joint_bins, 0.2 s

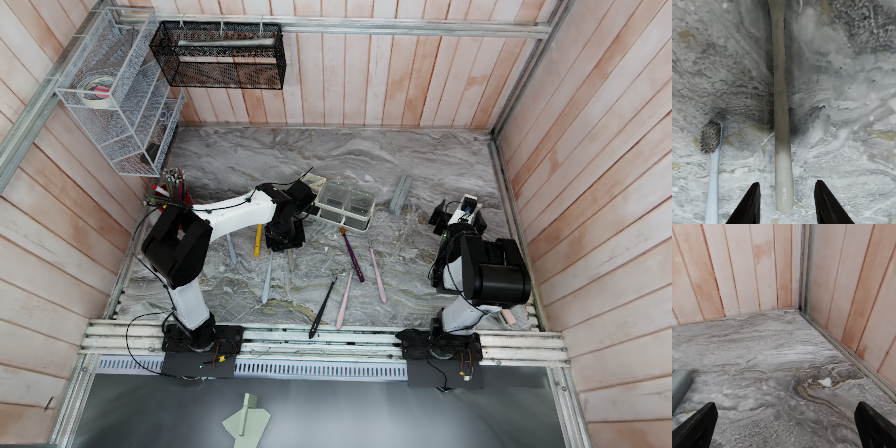R joints -4 91 9 74 17 4, 349 -374 108, 93 -34 -15, -35 -94 -2, 94. L joints -39 103 68 -54 0 -52, 251 103 39, 2 -2 -100, 22 -98 2, 36. Camera -198 -47 961, 50 2 -87, 3 -100 0

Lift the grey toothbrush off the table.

128 128 128 128 128 128 255 128 129 126 131 128 128 97
